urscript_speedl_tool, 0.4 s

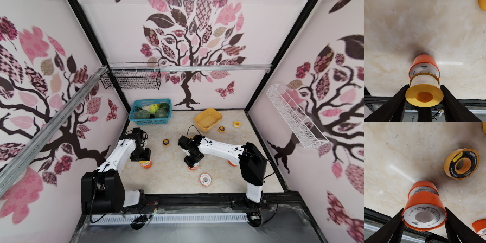R 67 735 271, 1 100 -2, 77 0 64, 69. L -253 710 279, 0 100 -2, 100 0 5, 57. Camera 797, -1 77 64, 100 1 0

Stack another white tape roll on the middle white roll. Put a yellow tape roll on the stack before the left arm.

speedl(in_tool([0.000, -0.001, 0.021, 0.00, -0.01, 0.00]), a=5) # right
rq_move(75) # right
speedl(in_tool([0.000, 0.000, 0.023, 0.00, 0.00, 0.00]), a=5) # left
rq_move(120) # left
